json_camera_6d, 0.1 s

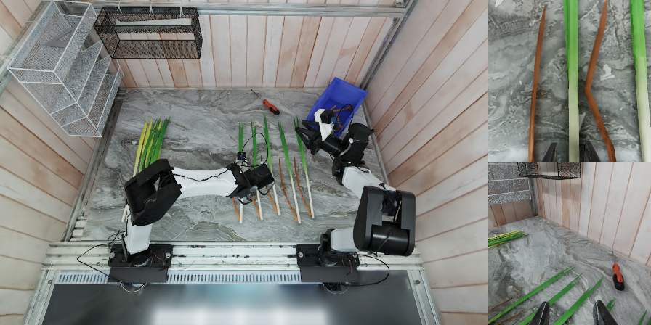R 191 -118 845, -73 -54 41, 68 -63 37, 32. L -12 82 948, -3 1 100, 100 0 3, 22. Camera 895, 1 -48 -88
{"right": {"position": [0.191, -0.118, 0.845], "rotation": [-0.058, -0.555, -0.830, 0.682, -0.629, 0.373], "gripper": 0.032}, "left": {"position": [-0.012, 0.082, 0.948], "rotation": [0.002, -1.000, 0.009, 1.000, 0.002, 0.028], "gripper": 0.022}}

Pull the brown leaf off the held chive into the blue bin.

{"right": {"position": [0.191, -0.118, 0.845], "rotation": [-0.058, -0.556, -0.829, 0.681, -0.629, 0.374], "gripper": 0.032}, "left": {"position": [-0.012, 0.082, 0.951], "rotation": [0.002, -1.000, 0.000, 1.000, 0.002, 0.029], "gripper": 0.021}}
